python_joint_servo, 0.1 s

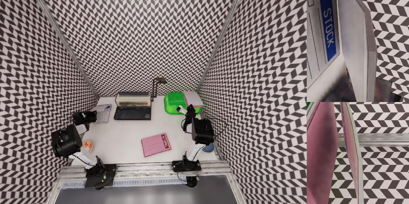R joints -11 101 30 70 11 -90, 433 -424 162, 92 -38 -2, 3 0 100, 2. L joints 27 98 45 29 31 -82, 439 437 126, 93 -10 -36, 37 6 93, 2. Camera -126 -61 883, 65 -3 -76, -5 -100 0
right.servo_j([-0.199, 1.766, 0.532, 1.220, 0.189, -1.573])
right.gripper.move(0.002)
left.servo_j([0.479, 1.716, 0.782, 0.512, 0.549, -1.434])
left.gripper.move(0.002)

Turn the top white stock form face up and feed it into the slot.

right.servo_j([-0.206, 1.740, 0.515, 1.181, 0.189, -1.569])
right.gripper.move(0.000)
left.servo_j([0.507, 1.732, 0.676, 0.545, 0.565, -1.355])
left.gripper.move(0.000)
